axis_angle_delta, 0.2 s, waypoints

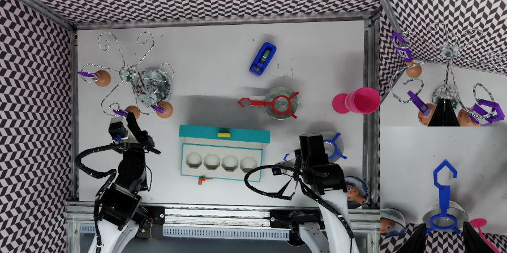R 248 -301 124, 6 -19 -98, 96 29 0, 45. L 387 230 340, 91 17 -37, 19 -98 2, 0. Camera 377 -4 1071, -2 10 -99, -1 -100 -10

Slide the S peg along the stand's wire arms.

right position: 0.0 0.1 0.1; rotation: 0.63 -0.75 -0.19 0.5; gripper: 4.5
left position: 2.7 0.8 -2.0; rotation: 0.11 0.11 -0.99 10.2
